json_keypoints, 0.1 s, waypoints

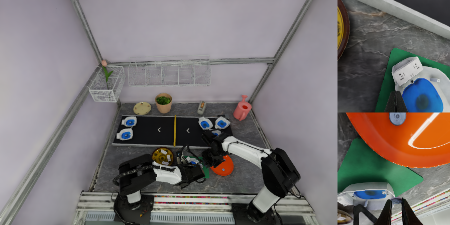R 207 -84 62, -20 19 -96, -76 -65 3, 14. L 207 38 28, 64 -6 -77, 24 -93 28, 2. Camera -100 89 894, 64 8 -76, 9 -100 -3
{"right": {"points": [231.0, -107.5, 176.8, 220.2, -73.1, 61.1, 194.2, -95.1, 62.0]}, "left": {"points": [130.0, 45.4, 120.4, 209.3, 27.7, 31.4, 203.9, 48.5, 25.2]}}

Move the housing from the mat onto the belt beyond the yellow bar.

{"right": {"points": [233.1, -60.8, 187.4, 226.5, -23.8, 72.5, 202.1, -42.0, 72.1]}, "left": {"points": [130.3, 45.5, 120.7, 209.0, 28.9, 31.1, 204.1, 47.4, 25.6]}}
